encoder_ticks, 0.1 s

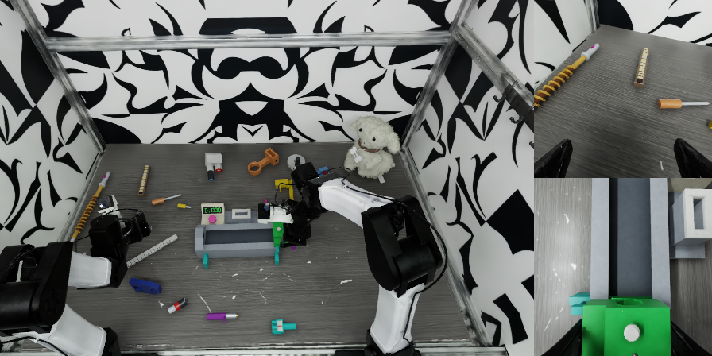R joints 22 107 73 -44 -26 -66, 325 -96 72, 0 47 -88, 100 1 1, 68. L joints 5 91 20 46 -10 -9, 375 363 73, 87 24 -44, 29 -95 6, 90. Camera -130 -47 861, 64 -1 -77, -1 -100 0
2297,3265,2874,1543,1757,1298,68,2109,3088,2281,2574,1929,1942,90

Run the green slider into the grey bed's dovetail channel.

2325,3276,2888,1555,1763,1327,54,2109,3088,2281,2574,1929,1942,90
